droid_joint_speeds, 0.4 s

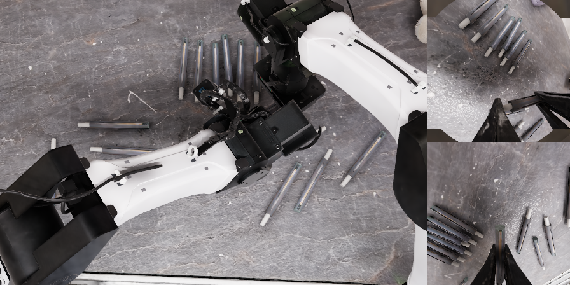R joints 31 119 95 -65 7 86, 354 -120 77, 7 -10 -99, -83 -56 0, 13. L joints -59 118 80 -30 -26 -93, 303 -53 62, 56 -7 -83, 52 -75 41, 0. Camera 6 13 838, 33 -1 -94, -2 -100 0

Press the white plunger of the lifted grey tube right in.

[-0.02, 0.05, 0.06, -0.01, -0.02, -0.17, 1.00, 0.08, -0.45, -0.54, -0.10, 0.13, -0.21, 1.00]
